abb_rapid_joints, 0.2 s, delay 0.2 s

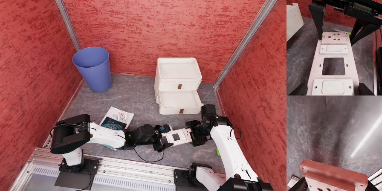R joints -2 63 48 -66 -13 69, 191 -274 127, 17 21 -96, -92 -31 -23, 70. L joints -70 102 48 32 2 -3, 160 -158 135, 28 -88 -38, -95 -32 5, 68. Camera -114 -32 821, 62 4 -78, 10 -99 2
T_ROB_R: MoveAbsJ [-1.9,62.5,48.1,-65.9,-12.9,69.2], vmax, fine, tool0;
T_ROB_R: g_MoveTo 70.2;
T_ROB_L: MoveAbsJ [-69.8,101.6,47.6,31.6,2.4,-3.1], vmax, fine, tool0;
T_ROB_L: g_MoveTo 68.4;

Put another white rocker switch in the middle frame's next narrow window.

T_ROB_R: g_MoveTo 53.7;
T_ROB_L: MoveAbsJ [-70.3,96.8,48.9,24.0,0.5,-2.3], vmax, fine, tool0;
T_ROB_L: g_MoveTo 70.1;
